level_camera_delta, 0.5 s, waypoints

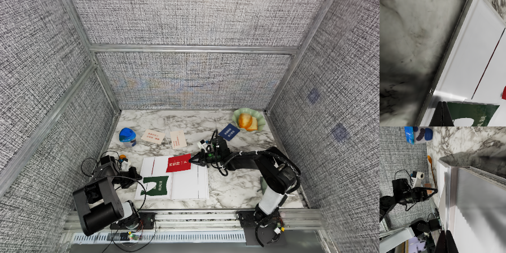R 20 775 407, -93 37 2, 37 93 0, 1. L -258 840 336, 49 81 31, 73 -58 37, 0. Camera 868, 1 77 64, 100 -2 0

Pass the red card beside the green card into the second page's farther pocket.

R493500499499501475536 L504507489494500499500
